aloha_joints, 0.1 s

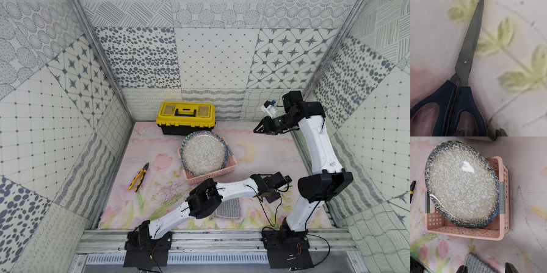R joints 3 105 124 -85 -33 0, 387 -189 307, 30 57 -77, 26 -82 -51, 30. L joints -72 148 128 -33 -3 -1, 207 -300 24, 21 -54 -81, -93 -36 0, 22. Camera -117 60 882, 63 -1 -77, -1 -100 1
[-1.259, 2.589, 2.231, -0.578, -0.051, -0.021, 0.24, 0.044, 1.829, 2.161, -1.492, -0.575, 0.003, 0.34]

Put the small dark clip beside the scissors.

[-1.239, 2.342, 1.999, -0.501, -0.059, -0.018, 0.25, 0.044, 1.829, 2.161, -1.492, -0.575, 0.003, 0.33]
